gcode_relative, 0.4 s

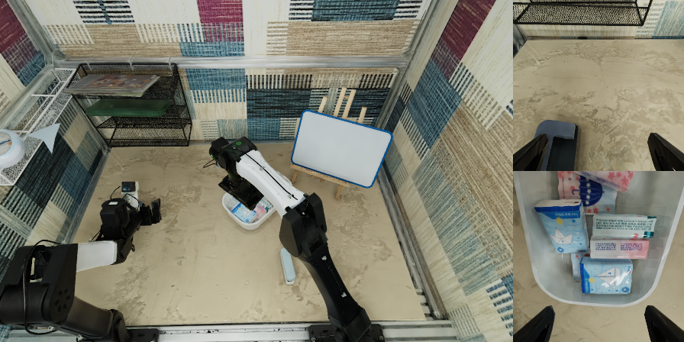R 381 -24 126, 8 -3 -100, -67 -74 -3, 86. L 399 310 92, 89 0 -45, -1 -100 -1, 93. Camera -107 -63 886, 62 -1 -78, -2 -100 -1

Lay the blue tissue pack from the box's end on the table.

T1 G91 G1 X0.0 Y0.5 Z-1.0 A-0.1 B-0.1 C0.0 S85.3
